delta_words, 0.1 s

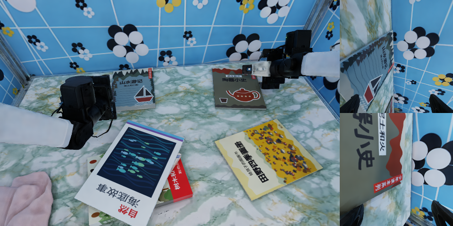R 336 496 633, -12 64 76, 0 -76 65, 93. L -208 444 482, 7 35 94, -1 -94 35, 93. Camera 542, -2 76 65, 100 3 0

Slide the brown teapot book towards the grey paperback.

R left 44 down 17 away 4 tipnear 3 open 1 L right 0 open 1
